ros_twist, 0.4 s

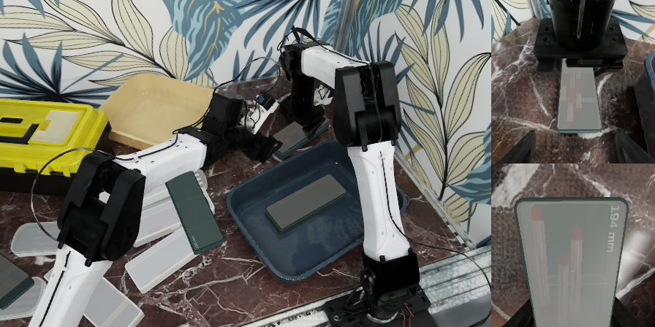R 473 -344 25, 4 -12 -99, -92 -39 1, 67. L 429 -227 75, 34 -79 -52, -92 -40 1, 79. Camera -134 10 704, 61 -20 -77, -30 -95 1

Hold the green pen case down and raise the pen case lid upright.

right_twist: {linear: {x: 0.000, y: 0.000, z: 0.000}, angular: {x: 0.00, y: 0.00, z: 0.00}}
right_gripper: {position: 0.062}
left_twist: {linear: {x: -0.002, y: -0.001, z: -0.006}, angular: {x: 0.00, y: 0.00, z: 0.00}}
left_gripper: {position: 0.078}
